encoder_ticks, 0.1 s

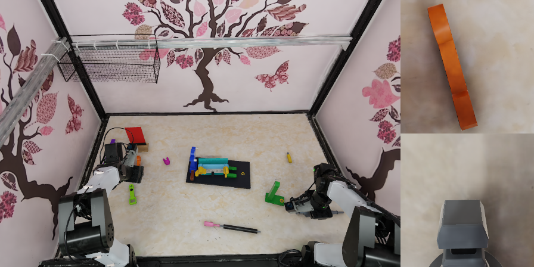R joints -16 77 37 -47 9 -106, 186 -384 23, 2 -17 -99, 100 0 2, 39. L joints 9 90 50 -23 11 18, 357 335 58, 48 -9 -87, -18 -98 1, 60. Camera -126 64 894, 64 -1 -77, -3 -100 0
1867,2923,2467,1518,2148,843,39,2153,3070,2620,1788,2168,2248,60

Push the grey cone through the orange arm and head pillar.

1867,2923,2467,1517,2148,843,0,2153,3070,2620,1788,2168,2248,60
